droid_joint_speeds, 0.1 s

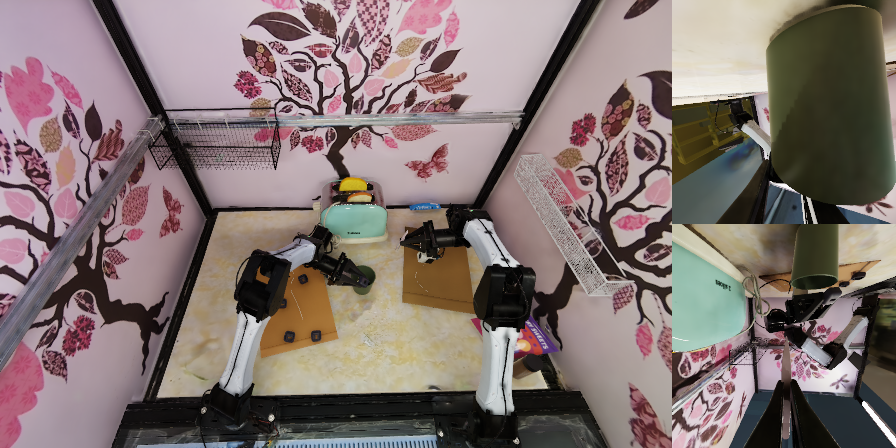R joints 1 136 123 -77 -78 90, 458 -129 208, -2 98 -22, -100 -2 0, 9. L joints -19 135 98 -45 77 -90, 374 3 101, -29 -93 -24, 93 -33 14, 30. Camera -85 39 907, 65 5 -76, 8 -100 0

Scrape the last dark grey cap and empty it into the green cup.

[0.00, 0.00, 0.00, 0.00, 0.00, 0.00, 1.00, -0.01, -0.04, -0.06, 0.14, 0.12, -0.13, 0.79]
